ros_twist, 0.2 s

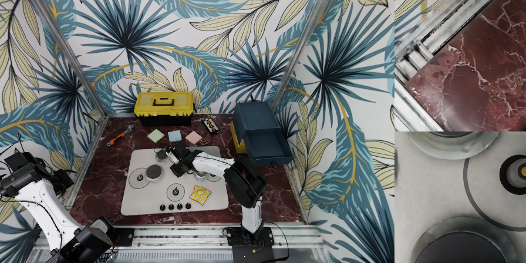R 308 22 56, 31 34 -89, 74 -68 0, 60. L 135 447 228, 26 27 -93, 73 -69 0, 52. Camera -113 -64 888, 62 -1 -78, -1 -100 1

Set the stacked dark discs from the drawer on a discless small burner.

right_twist: {linear: {x: -0.004, y: 0.006, z: 0.002}, angular: {x: 0.00, y: 0.00, z: 0.00}}
right_gripper: {position: 0.055}
left_twist: {linear: {x: 0.000, y: 0.000, z: 0.000}, angular: {x: 0.00, y: 0.00, z: 0.00}}
left_gripper: {position: 0.052}
